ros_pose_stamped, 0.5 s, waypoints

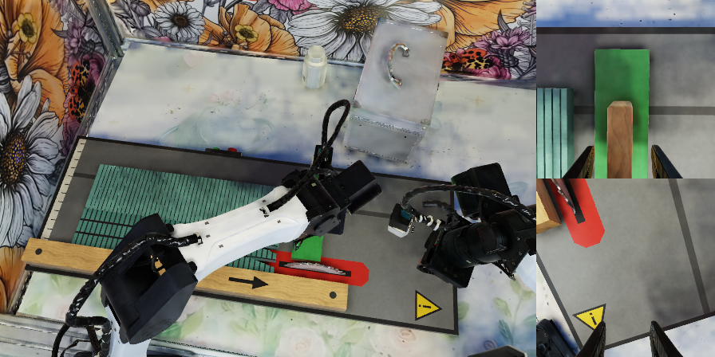R 197 -215 137, 13 25 -96, 89 -45 0, 37. L 296 -25 97, 42 -4 -91, -12 -99 -1, 47. Camera -37 37 896, 45 3 -89, 3 -100 -2
right_pose: {position: {x: 0.1969, y: -0.2152, z: 0.1371}, orientation: {x: -0.842, y: -0.521, z: -0.120, w: 0.072}}
right_gripper: {position: 0.0370}
left_pose: {position: {x: 0.2955, y: -0.0247, z: 0.0973}, orientation: {x: 0.975, y: -0.061, z: 0.214, w: 0.006}}
left_gripper: {position: 0.0474}

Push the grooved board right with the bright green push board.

right_pose: {position: {x: 0.1970, y: -0.2152, z: 0.1372}, orientation: {x: -0.842, y: -0.521, z: -0.120, w: 0.073}}
right_gripper: {position: 0.0366}
left_pose: {position: {x: 0.2970, y: -0.0247, z: 0.0741}, orientation: {x: 0.974, y: -0.062, z: 0.215, w: 0.014}}
left_gripper: {position: 0.0473}
